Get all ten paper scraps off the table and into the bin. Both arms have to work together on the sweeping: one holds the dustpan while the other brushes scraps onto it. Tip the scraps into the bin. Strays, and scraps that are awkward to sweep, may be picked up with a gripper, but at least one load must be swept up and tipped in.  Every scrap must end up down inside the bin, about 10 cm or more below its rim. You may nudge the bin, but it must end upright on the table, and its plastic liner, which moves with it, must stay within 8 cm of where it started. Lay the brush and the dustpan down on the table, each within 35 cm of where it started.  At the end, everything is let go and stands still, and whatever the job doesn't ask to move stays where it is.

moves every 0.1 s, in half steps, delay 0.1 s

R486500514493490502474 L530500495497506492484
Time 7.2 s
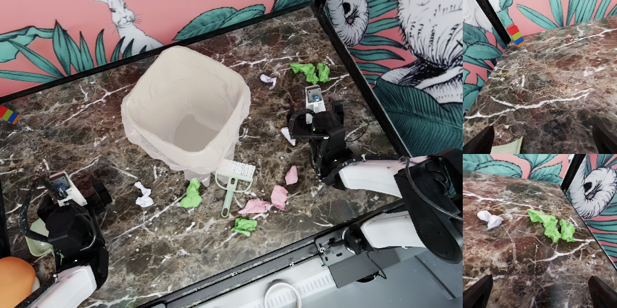C574 R555672336498546589596478514093 L399672277442539571581523553094

R469498529486482503474 L559500491492512486484
R455494543481472503487 L583496485489516479491
R448490551481468505500 L592498484488518476500
R444502545475464503500 L591510476483516472500
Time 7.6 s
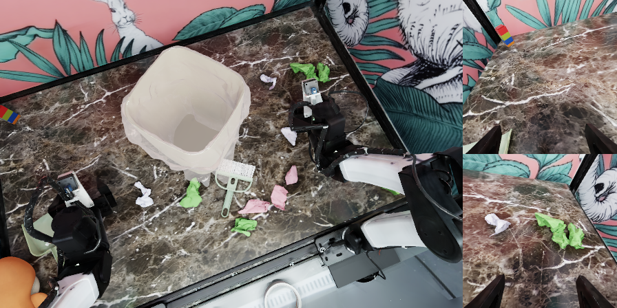C574 R550670343488551585595481525073 L411669276452545576588518545083

R442512539471462504500 L590520473479514472500
R437512540469458503500 L590520473477514472500
R436508542468456505500 L589514477479514472500
R452508524475466503500 L559504487486508480500
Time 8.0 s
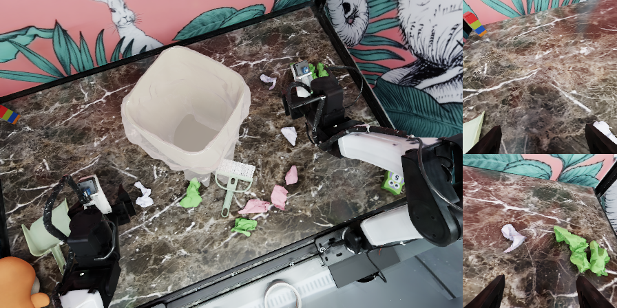C574 R543670350475560576591487540073 L424671272465557575593512535083

R454510519475466503500 L552496488490506481500
R456514515473468502500 L549494491492504482500
R456508526475468503500 L553488495492506482500
R467502517483476504500 L539484500497504486500
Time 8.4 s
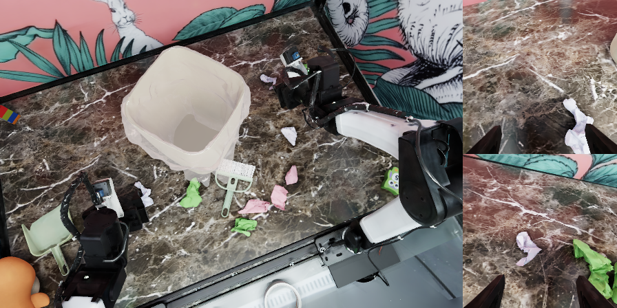C574 R537670356465568565584493553073 L433672269474564572595506529083

R474502507484478502500 L530486499496502488500
R475506503486480503500 L528488500497502490500
R477502510488482504500 L529484503499504491500
R479500511490484503500 L526482506501502492500
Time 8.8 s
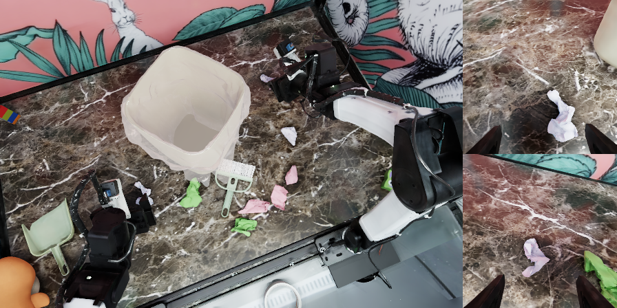C574 R534671358459571557580498560073 L437673268479568571596503526083

R481498510490486503500 L524480505501502492500
R481496510492486503500 L523480507501502492500
R483496511492486503500 L523478507503502493500
R484498509492488503500 L520478508503502493500
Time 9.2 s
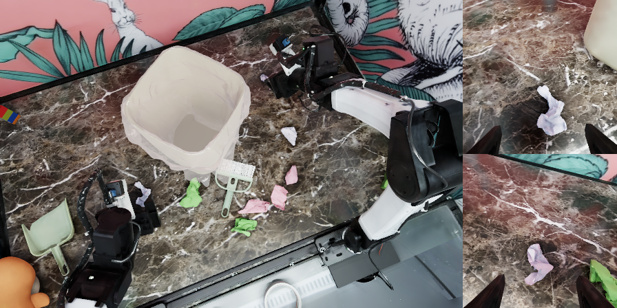C574 R532671359456573553577500564073 L441673267482569570597501524083

R487498506495490502500 L514480508505500493500
R491498501495492502500 L509478510504498495500
R494498500497494503500 L506478511506498496500
R493496502499494504500 L505478510
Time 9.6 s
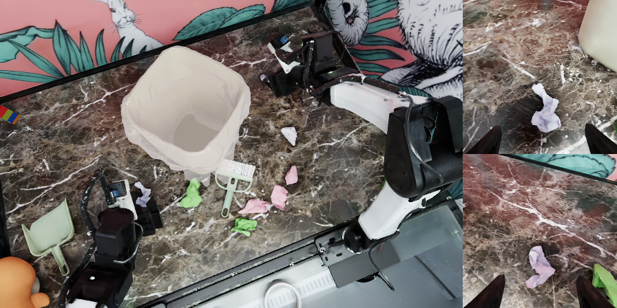C574 R531671360455574550576502565073 L442673267483570569597499524083

R494494504499494504500 L504478512
R494494504 L504478512
R494494504 L503482510
R496498500 L502488505
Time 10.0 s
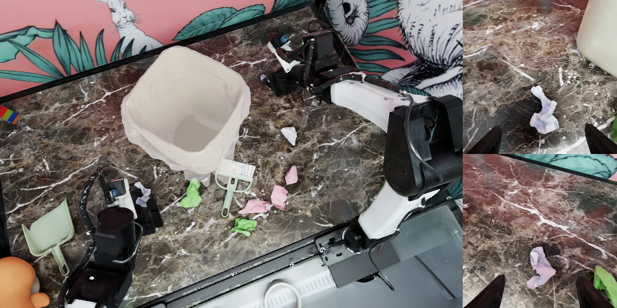C574 R531670360453574549575503566073 L442671268484569571597498524083

hold
hold
hold
hold
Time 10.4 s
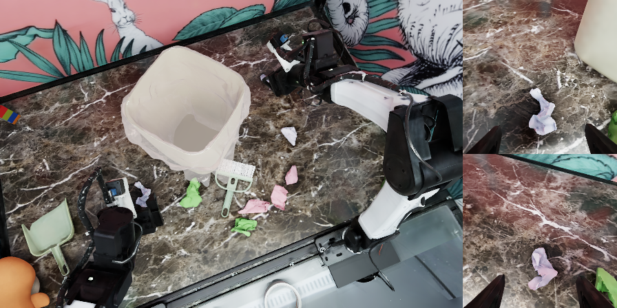C574 R531671360452574548574504567073 L442670268484569571597497524083

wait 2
R502504501501502498509 L500506500
R504510500501502498509 L501512498
R505514498501502498505 L499516497
R504516501 L497520501
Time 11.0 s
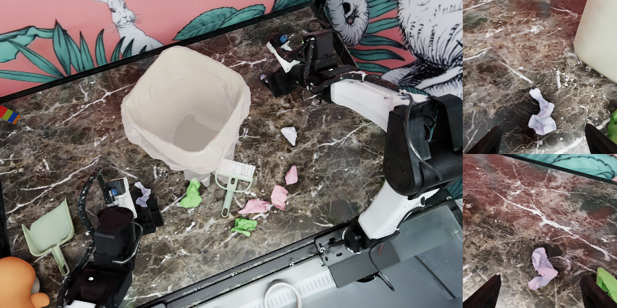C574 R531671360453574548574504567082 L443670269484568571597497524083

R503520503 L497526503
R500522504 L496532505
R499520508 L494532504
R498518510 L494532504
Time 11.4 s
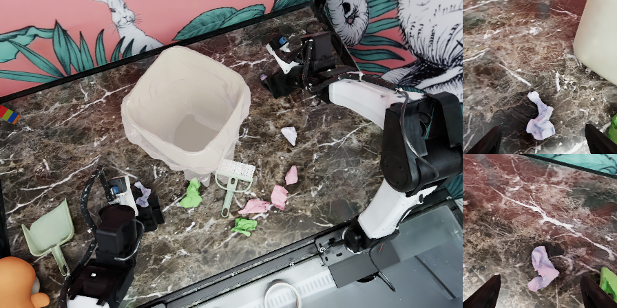C574 R531674360453575547574504567082 L443671270484568572597497524083

R498516510 L495532502
R497514512 L495534502
R495512513506502500500 L495534502
R495512513506502500500 L493534502
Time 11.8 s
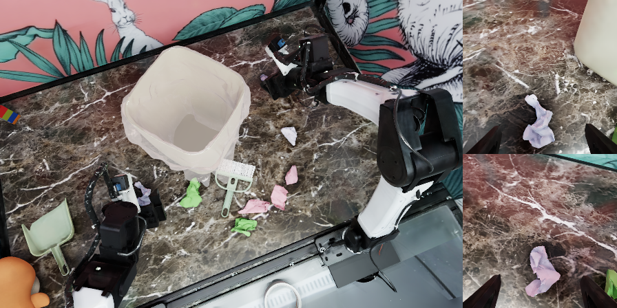C574 R530677361453575546574505567082 L443674272484568572597497524083

R494510515506502500500 L493534502
R494510515506502500500 L493534502
R493508517506502500500 L493534502
R494508515508502501500 L493534497
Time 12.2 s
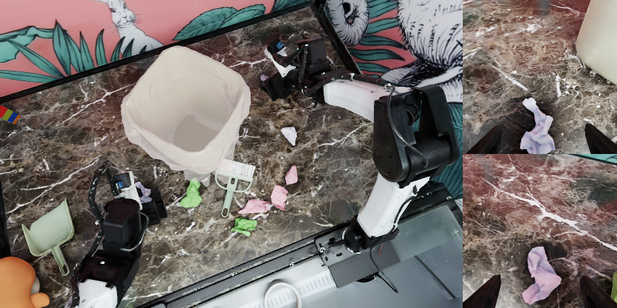C574 R530680361453576546574505567082 L443676274484568572597496525083

R495506513508502501500 L491534494
R496504511508502501500 L493534491
R496510509506502500500 L493534491
R495516507 L494534493
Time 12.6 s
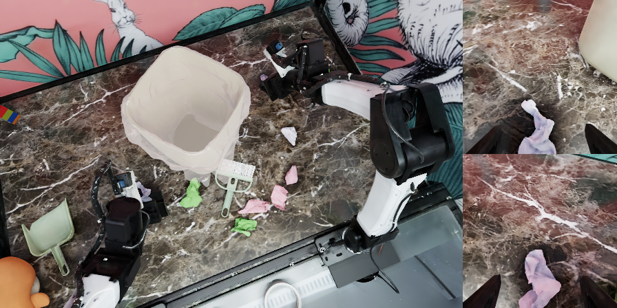C574 R530682363453575547574504567082 L443679275484568572597496525083

R496518505 L494534493
R495516507 L491534494
R494514509 L491534494
R493514508 L491534494
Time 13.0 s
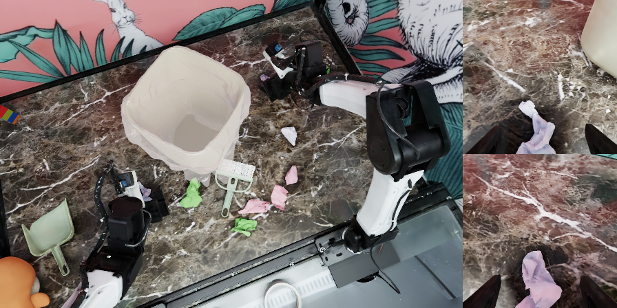C574 R530684363453575547574504567082 L443681275484568572597496525083

R492514510 L493532495
R491512512 L493532495
R489510513506502500500 L491532494
R489514511 L491532496
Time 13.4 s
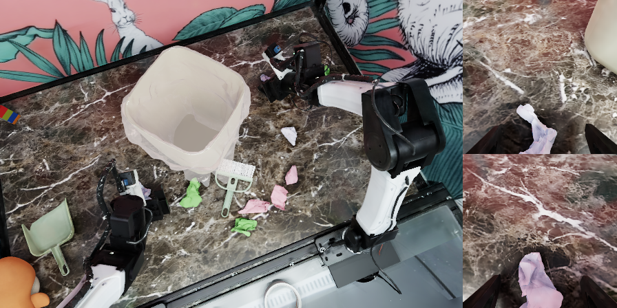C574 R529686365453574548574504567082 L443684277484568572597496525083

R500500500500500500500 L500500500500500500500
R500500500500500500500 L500500500
hold
R497500497 L496502499
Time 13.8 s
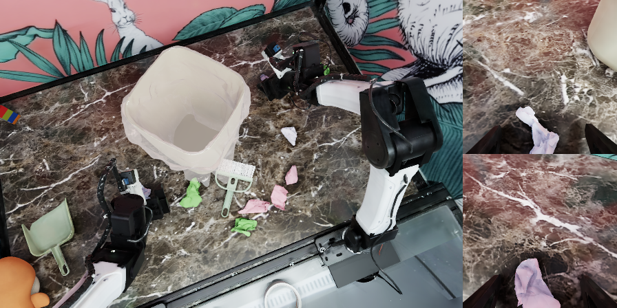C574 R529686366452573549574503567082 L443685277484568572597496525083

R495500496 L496502499
R496502494 L496504499
R493502491 L490510487497500501500
R491506486498502499500 L485518477496500505500
R492506486498502499495 L487518478496502505495
R494506487498502499495 L491516479497502503495
R494506487498502499490 L492510486497502503490
R496506488498502499490 L494508489499502502490
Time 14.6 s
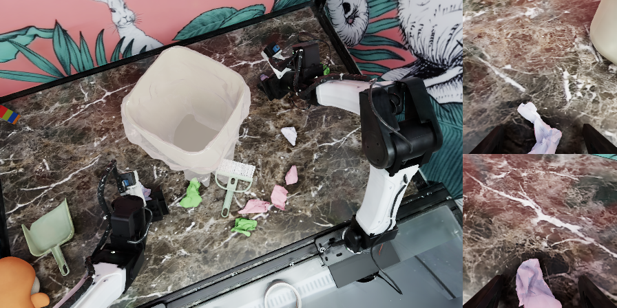C574 R529686365452573549574503568072 L442686276484569571597497525072

R498506489498502499490 L494508489499502502490
R498506489498502499490 L494508489499502502490
R498504489498502499490 L495506490499502502490
R498506489498502499490 L500502496499502502490
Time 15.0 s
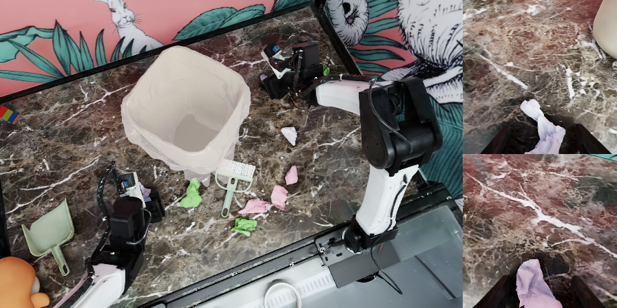C574 R528686365452573549574503568058 L441686275484569571597498525059

R500506489496502499490 L501502496500502500490
R504506491497502497490 L501502498498500499490
R505506493497502497490 L499502497498500499490
R507504494497502497490 L499502497498500499490
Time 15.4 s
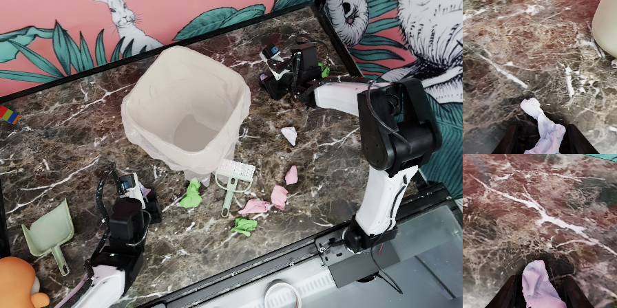C574 R527686364452572549574503567044 L441686275484569571597498524045

R508504497497502497490 L499502497498500499490
R510504497497502497490 L501502498498500499490
R509504499496500499490 L501502498499500502490
R509504499498500499490 L499502497499500502490
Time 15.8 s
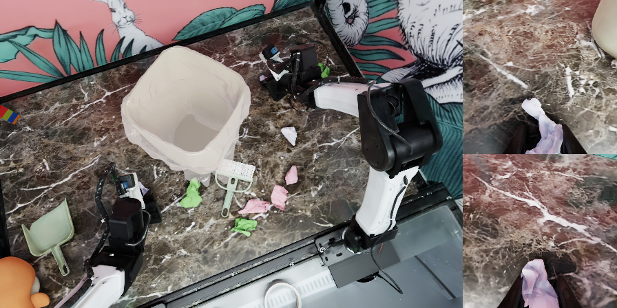C574 R527686364452573549574503567032 L441686275484569571597497524030

R504504500498500499495 L499502497499498502490
R503504499498500499495 L499502497499500502490
R503504499498500499495 L499502497499498502495
R503504499498500499505 L499502497499498502495
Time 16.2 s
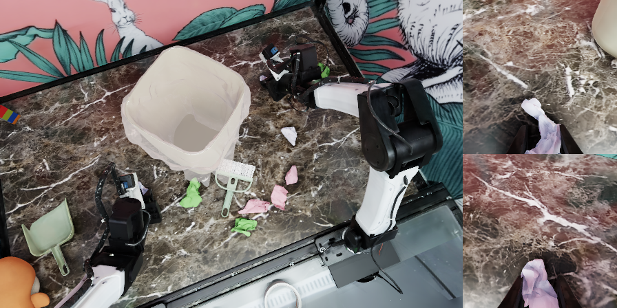C574 R527686364452573549574503567032 L441686275484569571597497524029

R509492493 L500490489500498500495
R515480484 L499478480500498500505
R519452479 L503452475
R517426483 L506434474
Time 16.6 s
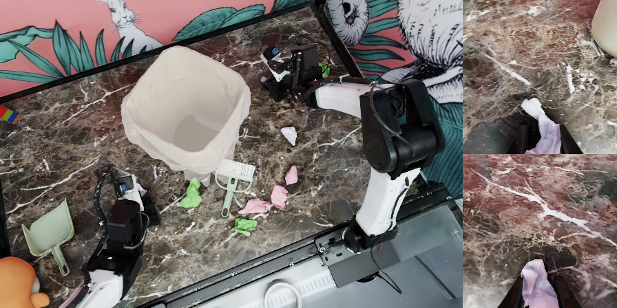C574 R530686361454576546575505566032 L441683273484567572597498524029

R512402492507498503500 L506430472
R506384502514498503500 L506430474492498499500
R500406511517496507500 L504454484492498499500
R493432519517496507500 L502478490492496499500
